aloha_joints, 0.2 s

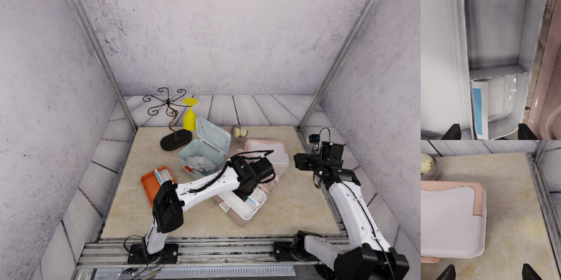R joints -10 62 57 -35 -5 -4, 329 -351 245, 76 -5 -65, -7 -100 0, 61. L joints -65 113 108 -69 -6 -109, 208 -88 183, 22 -20 -95, 68 -67 30, 49. Camera -121 75 900, 65 -2 -76, -2 -100 1
[-1.130, 1.975, 1.891, -1.204, -0.106, -1.910, 0.54, -0.180, 1.089, 0.988, -0.616, -0.083, -0.072, 0.67]

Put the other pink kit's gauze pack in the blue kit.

[-1.152, 2.011, 1.971, -1.263, -0.095, -1.917, 0.55, -0.180, 1.089, 0.988, -0.616, -0.083, -0.072, 0.68]
